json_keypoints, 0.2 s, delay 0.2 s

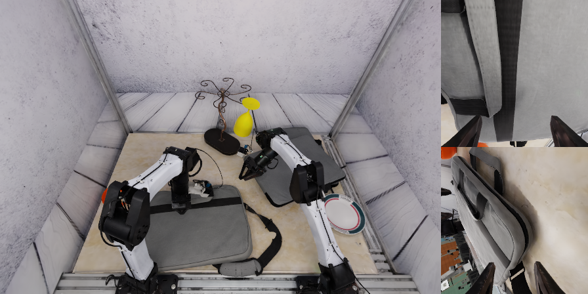R 402 -45 82, -37 66 -65, 35 -55 -76, 40. L 266 210 103, -14 8 -99, -97 -20 12, 72. Camera -128 63 876, 66 0 -75, 0 -100 1
{"right": {"points": [446.8, -124.4, 159.7, 391.5, -28.3, 104.8, 412.7, -61.3, 58.9]}, "left": {"points": [282.3, 200.8, 221.8, 221.0, 200.9, 108.9, 310.3, 219.1, 97.7]}}

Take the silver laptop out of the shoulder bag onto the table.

{"right": {"points": [441.9, -125.8, 158.8, 384.1, -30.9, 104.5, 403.1, -64.4, 58.8]}, "left": {"points": [299.9, 179.7, 232.9, 250.3, 171.9, 114.5, 342.4, 182.6, 111.5]}}
